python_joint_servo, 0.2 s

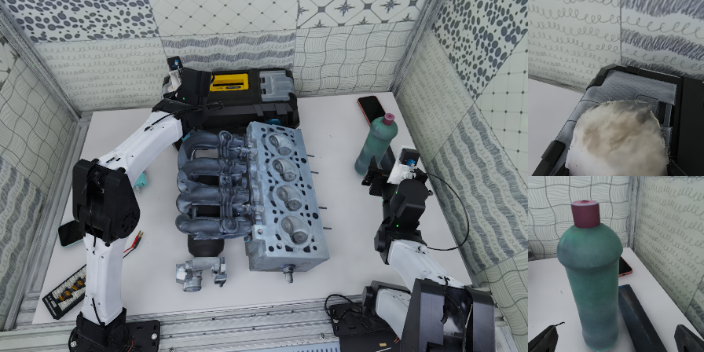R joints -17 61 13 39 0 0, 331 -400 163, 95 -28 -17, -28 -96 0, 88. L joints -27 130 117 -24 -43 -24, 591 140 196, 82 34 -46, 36 -93 -4, 55. Camera -90 -45 826, 53 -3 -85, -8 -100 -1
right.servo_j([-0.296, 1.069, 0.233, 0.679, 0.002, 0.008])
right.gripper.move(0.088)
left.servo_j([-0.474, 2.260, 2.040, -0.422, -0.742, -0.425])
left.gripper.move(0.055)

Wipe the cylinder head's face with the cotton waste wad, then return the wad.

left.servo_j([-0.469, 2.268, 2.032, -0.368, -0.751, -0.419])
left.gripper.move(0.050)
